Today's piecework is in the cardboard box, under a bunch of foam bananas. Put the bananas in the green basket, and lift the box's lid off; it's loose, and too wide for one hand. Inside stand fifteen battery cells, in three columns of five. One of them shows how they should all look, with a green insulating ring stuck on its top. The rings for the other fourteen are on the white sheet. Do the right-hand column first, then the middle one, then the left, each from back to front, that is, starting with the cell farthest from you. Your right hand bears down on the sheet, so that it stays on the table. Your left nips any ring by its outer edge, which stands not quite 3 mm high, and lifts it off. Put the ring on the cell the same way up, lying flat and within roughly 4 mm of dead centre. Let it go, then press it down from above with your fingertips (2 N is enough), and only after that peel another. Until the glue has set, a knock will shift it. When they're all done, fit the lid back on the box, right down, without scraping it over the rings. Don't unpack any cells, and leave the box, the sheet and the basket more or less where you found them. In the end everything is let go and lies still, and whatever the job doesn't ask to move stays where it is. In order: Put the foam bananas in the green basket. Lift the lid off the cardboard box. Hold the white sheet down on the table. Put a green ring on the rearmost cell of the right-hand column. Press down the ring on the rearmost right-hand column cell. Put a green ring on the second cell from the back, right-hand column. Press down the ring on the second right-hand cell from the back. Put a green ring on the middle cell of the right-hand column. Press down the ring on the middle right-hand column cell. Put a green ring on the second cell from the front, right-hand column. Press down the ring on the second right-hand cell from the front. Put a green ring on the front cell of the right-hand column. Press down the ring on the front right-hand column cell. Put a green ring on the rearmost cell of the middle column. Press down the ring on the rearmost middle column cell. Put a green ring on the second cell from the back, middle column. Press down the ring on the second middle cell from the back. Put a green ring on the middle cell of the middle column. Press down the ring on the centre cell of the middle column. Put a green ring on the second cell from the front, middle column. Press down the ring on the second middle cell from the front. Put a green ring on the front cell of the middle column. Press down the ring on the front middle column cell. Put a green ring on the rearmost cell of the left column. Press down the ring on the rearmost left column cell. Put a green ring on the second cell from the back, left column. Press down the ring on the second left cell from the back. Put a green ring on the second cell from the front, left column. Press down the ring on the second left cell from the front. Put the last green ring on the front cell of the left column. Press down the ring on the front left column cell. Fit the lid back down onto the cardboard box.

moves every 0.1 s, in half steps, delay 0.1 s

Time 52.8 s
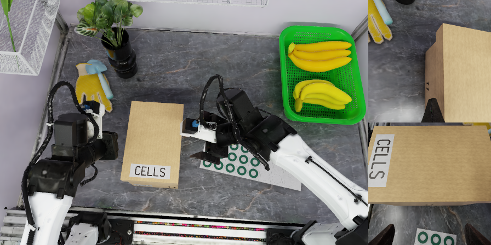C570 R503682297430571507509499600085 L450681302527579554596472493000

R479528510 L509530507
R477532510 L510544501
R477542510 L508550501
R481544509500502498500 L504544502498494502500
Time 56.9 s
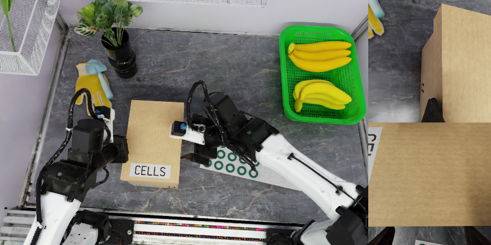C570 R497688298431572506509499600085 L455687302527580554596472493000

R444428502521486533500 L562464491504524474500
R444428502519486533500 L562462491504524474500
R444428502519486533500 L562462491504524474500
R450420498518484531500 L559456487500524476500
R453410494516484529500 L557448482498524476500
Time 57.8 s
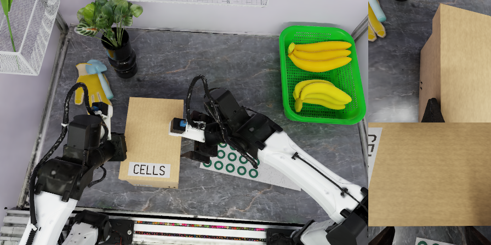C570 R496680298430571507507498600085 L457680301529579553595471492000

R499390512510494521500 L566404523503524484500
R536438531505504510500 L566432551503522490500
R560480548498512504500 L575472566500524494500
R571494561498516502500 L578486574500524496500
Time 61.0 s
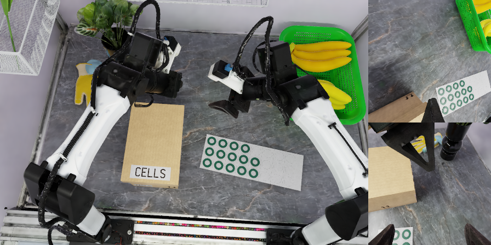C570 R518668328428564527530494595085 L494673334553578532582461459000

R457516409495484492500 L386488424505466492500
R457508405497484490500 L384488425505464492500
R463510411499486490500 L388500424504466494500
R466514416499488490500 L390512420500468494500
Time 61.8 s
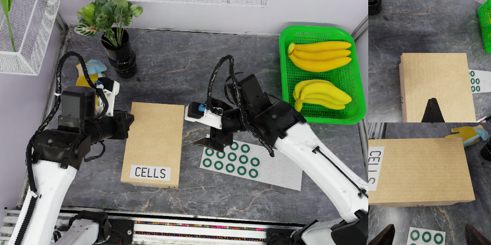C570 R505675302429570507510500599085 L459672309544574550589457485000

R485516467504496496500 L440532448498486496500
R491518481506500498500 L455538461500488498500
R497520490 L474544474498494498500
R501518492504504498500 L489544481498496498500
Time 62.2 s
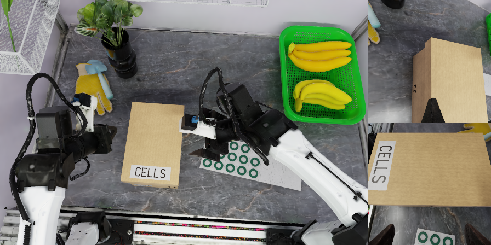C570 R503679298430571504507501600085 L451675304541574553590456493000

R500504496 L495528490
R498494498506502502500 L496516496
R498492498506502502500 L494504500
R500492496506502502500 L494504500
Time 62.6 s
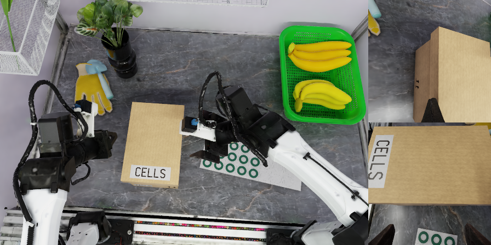C570 R503681298430572504507501600085 L450679302541575551589455494000

R500494496 L494504500
R500494494 L494504500
R500492496 L496504500
R500494498
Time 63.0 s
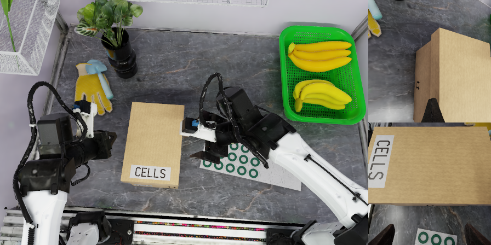C570 R503681297430571505508500600085 L450679302541574553589455494000

hold
hold
hold
hold
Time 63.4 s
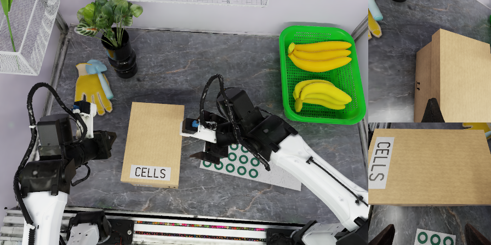C570 R503680297430571507508499600085 L450679302541574554589455494000

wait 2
R494506502 L500506502
R490510505502502502500 L502510506502498502500
R486522505 L506522506
R484534505 L510530505
R484540505 L514536503
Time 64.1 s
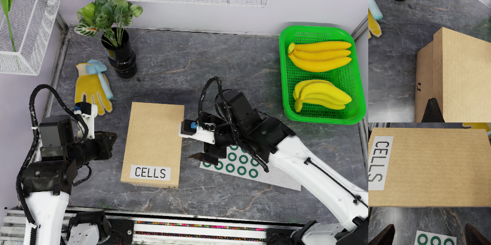C570 R502682297430571508509498600085 L450682302541574554589455493000

R482544505 L514536503
R486544503 L510530503
R488540503498502498500 L504522504500494500500
R484530505 L508510505500496500500
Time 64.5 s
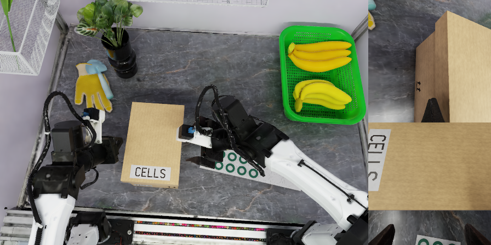C570 R501687296429570508509497600085 L453689301541574553589455493000

R481524508496500496500 L516504503
R484520505 L516502501
R490516507 L508502501
R493506509
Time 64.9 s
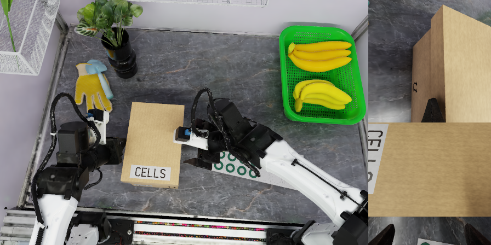C570 R499690295430571507509499600085 L455689301542574553589455492000

R493502511 L496500504
R493502511 L498500502
R493502511
R496504506
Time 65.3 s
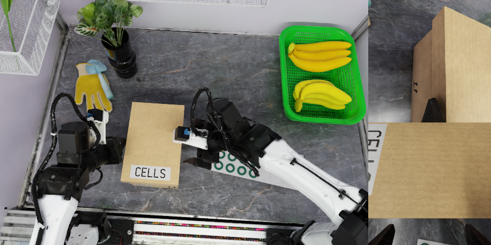C570 R498690296430571507509499600085 L455690301541574553589455494000

R498504504
hold
hold
hold
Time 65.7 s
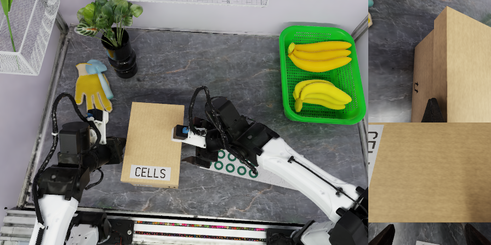C570 R498690297430571507509499600085 L455690301540574553589456495000

hold
R496500500500500502500 L506498500
R490498501 L512498499500502498500
R478484502505496510500 L526494494499510492500
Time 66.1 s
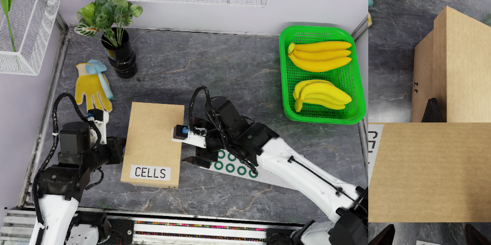C570 R498690297430571507509499600085 L455690301540574553589456494000

R464472503509492517500 L533490489499514486500
R460464501511490519500 L539488485499518482500
R452456500512488523500 L547486480496522478500
R450434502516488525500 L545468485498520480500
R450410506518488527500 L543452489503520482500
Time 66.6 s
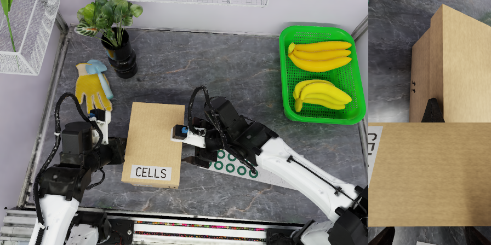C570 R497690297430571507509500600085 L456690301541574553589455493000

R450412506518488527500 L543452489503520482500
R452424504518488527500 L543458487500520480500
R456440499516488525500 L547472482498522478500
R456442499516488525500 L549474482498522478500
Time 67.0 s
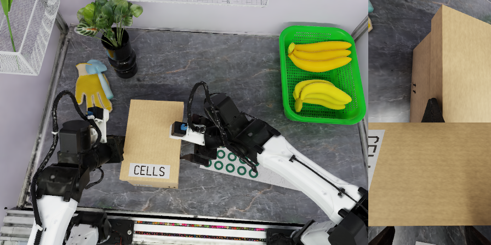C570 R497686297430571507509499600085 L455687302540574555590457494000

R456444499516488525500 L549474482498522478500
R456444499516488525500 L547474482498522478500
R456444499516488525500 L547474482498522478500
R456442499516488525500 L549474482498522478500
R458438495514488523500 L549468480496522478500
R459432493514486521500 L548462476494522478500
R463416491514486523500 L548448474492522479500
R465404489514488523500 L548440472490522479500
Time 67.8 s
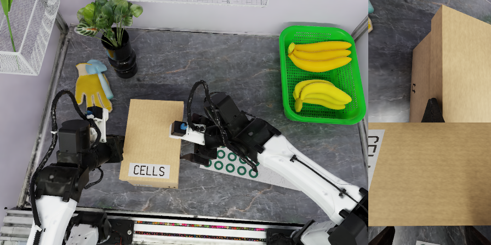C570 R497685297430571507509499600085 L455685301540574554590457494000

R465394487514488523500 L548428472492522479500
R465382487516486525500 L548420472492522479500
R467382490516488525500 L552420478494522478500
R469390494518488527500 L555424486494524478500
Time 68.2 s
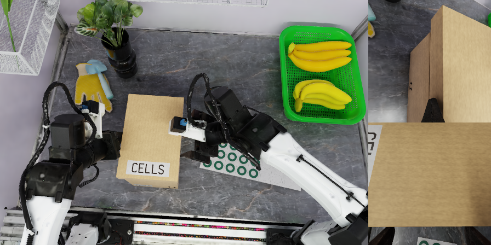C570 R497676298430571507509499600085 L455674302539574555590457494000

R470406498516488527500 L559444489494524478500
R472418502516488527500 L564458493494526478500
R468428500516488527500 L559472489496526478500
R464434497516486527500 L555476484496524478500
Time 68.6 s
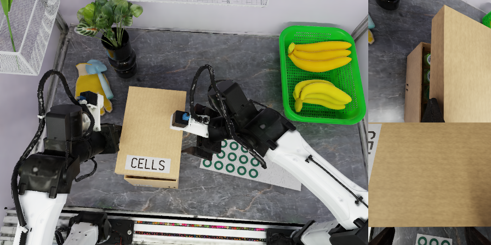C570 R498671299430571509511498599085 L457669303540574554590457493000

R462438495516486527500 L553478480496522478500
R460438495516486527500 L553476480498522478500
R460438495518486529500 L551476480498522478500
R460438497518486529500 L551476482498524478500
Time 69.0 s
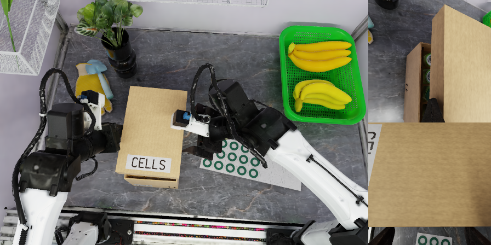C570 R498671299430571509511498599085 L457669304540574553590457493000

R460438497518486529500 L551476482498524478500
R460438497518486529500 L551476482498524478500
R466436503518486529500 L558472492500524478500
R471434508518488529500 L564468503500526478500
R483436519518490529500 L578466520502530478500
R490438529518492529500 L587466533502532478500
R499442540518496527500 L598470545502536478500
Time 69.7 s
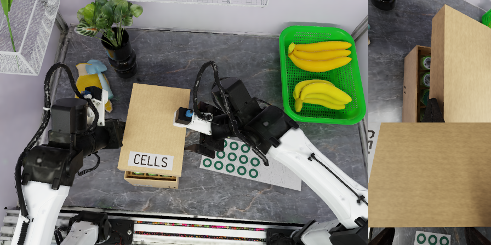C570 R502671302431572511514498599085 L460669308542575552590457490000

R506448548518496527500 L606474552502538478500
R508452556518498527500 L613478556500540478500
R509458562516498527500 L617480557500542478500
R509462564516500525500 L619478555498542478500
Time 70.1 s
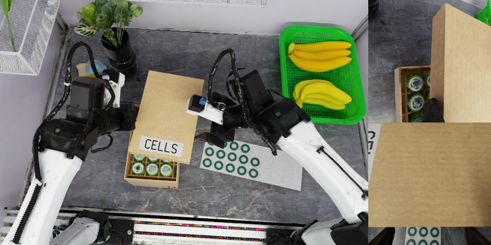C570 R509671309432572517521498598085 L468670318545575548589456484000

R509464567516500523500 L620478553498544478500
R509466569518500523500 L622478549498544478500
R511464569518500523500 L624480545498546478500
R509464566518500521500 L623482537496546478500
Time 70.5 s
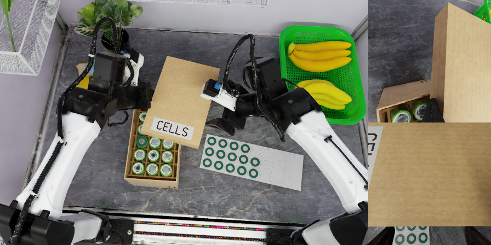C570 R518673320434571524532498595085 L479671333549577542587457477000

R507462566518498521500 L621482533494546476500
R498462558518496521500 L614484519494544476500
R494464549518494521500 L607486506492542479500
R482466533515492519500 L595488487491538481500
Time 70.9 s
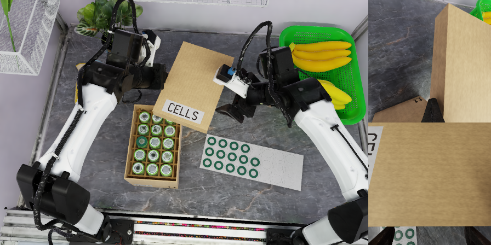C570 R526673329436571530539497592085 L487671345552575540585457470000

R476464528515490519500 L589486479491536481500
R467462519517486519500 L578488468490534479500
R463464513517484519500 L573488458490532479500
R463466509515484519500 L571490454488532479500
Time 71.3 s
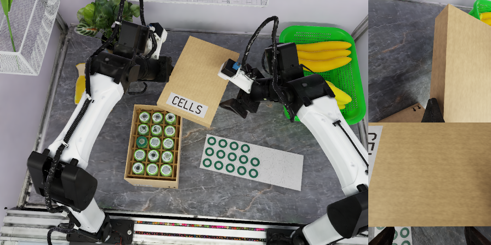C570 R528673331437571531541496591085 L490671349553575539584457468000

R460466507515484519500 L571490454488532479500
R460466507515484519500 L571490454488532479500
R460464507515484519500 L571490452488530479500
R460466507515484519500 L571490452488530479500
R460464507515484519500 L571490452488530479500
R467466515515486519500 L577494458486534479500
R474466522515488519500 L585496463485536481500
R483468535517490519500 L600500476485540481500
R491468545518492521500 L611504483483542481500
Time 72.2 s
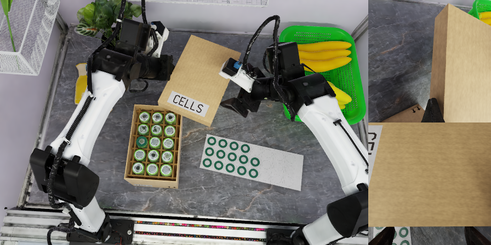C570 R529673333437571533543496590085 L492671351554575538584457466000

R496472556520494521500 L622510491482546479500
R499476564524496520500 L630516496484548479500
R495494563524494520500 L628528498488546477500
R488512559524492520500 L628540494490546477500
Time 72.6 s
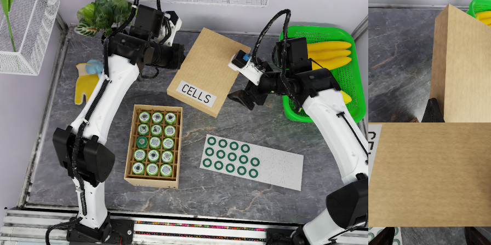C570 R537675341440571538550496587085 L501674362557575534581457460000

R478530548523488518500 L615562479488542477500
R469542540523486518500 L610576470488540479500
R462544531523484518500 L599568454492536477500
R458542527526482520500 L594554449496536476500
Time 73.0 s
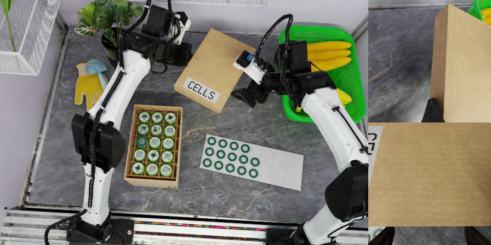C570 R540685344441571539552496585085 L504684367558575532580457458000

R458540525528482520500 L592562445494534476500
R456536529530482520500 L590556445496534476500
R456534529530482520500 L590566445494532476500
R456534531530482520500 L590576443492532477500
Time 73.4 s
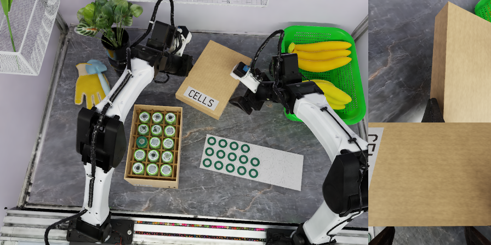C570 R540701345442572538552497586085 L505701367558576530579456458000

R456534529528484520500 L590578441490532477500
R456532529528484520500 L590584439488532479500
R456524525528484520500 L587584435484532479500
R456514523526484520500 L585578431483532481500
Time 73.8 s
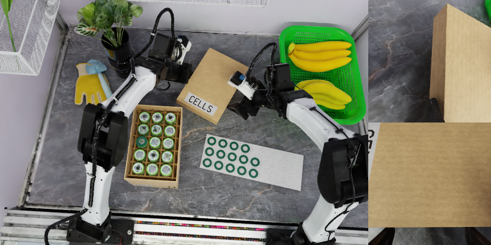C570 R541713345442572538552497585085 L505711367558575531579456457000

R457500521524484520500 L583562425481532481500
R457488519522484520500 L582546424481532481500
R457474517524484520500 L582530424481532481500
R457464517524484520500 L580524424481532481500
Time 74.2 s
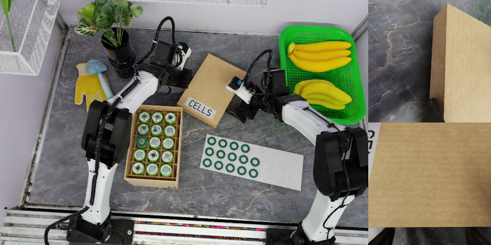C570 R541720345442573537552498585085 L505718367558575531579456457000

R457460517524484520500 L580522422481532481500
R457458517524484520500 L580522422481532481500
R455460515524484520500 L580522422481532481500
R455460515524482520500 L580522420479532482500
